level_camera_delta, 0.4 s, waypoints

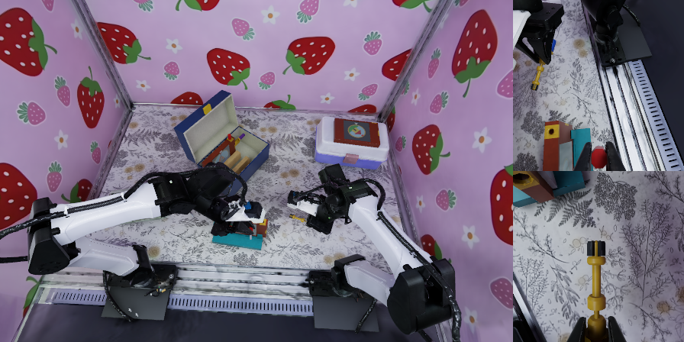R 177 805 350, -30 95 12, 40 1 92, 18. L -11 696 281, 71 68 -18, -25 0 -97, 11. Camera 911, 1 83 56, 100 -1 0

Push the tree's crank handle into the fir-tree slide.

R459517481504479508482 L500500500500500500489
